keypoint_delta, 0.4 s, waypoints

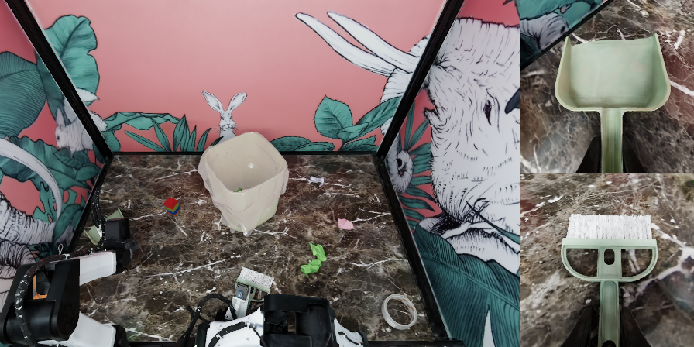R -48 898 223, 22 70 68, 95 0 -32, 27. L -463 888 422, -47 72 51, 73 0 68, 18. Camera 912, 0 78 63, 100 0 0

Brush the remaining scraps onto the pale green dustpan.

R502502501521504489482504501 L500500500495500495504500504
